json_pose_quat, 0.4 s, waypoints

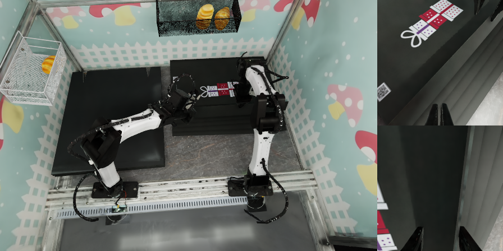R 416 -291 86, -8 -3 -100, -99 -8 8, 39. L 342 -45 131, 50 -52 -69, -71 -70 1, 0. Camera -166 -7 965, 46 -2 -89, -2 -100 1
{"right": {"position": [0.416, -0.291, 0.086], "rotation": [0.038, 0.734, -0.678, -0.020], "gripper": 0.039}, "left": {"position": [0.342, -0.045, 0.131], "rotation": [0.154, 0.849, -0.355, 0.361], "gripper": 0.000}}

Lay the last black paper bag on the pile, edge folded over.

{"right": {"position": [0.412, -0.285, 0.076], "rotation": [0.030, 0.731, -0.680, -0.035], "gripper": 0.056}, "left": {"position": [0.348, -0.045, 0.125], "rotation": [0.143, 0.860, -0.358, 0.333]}}
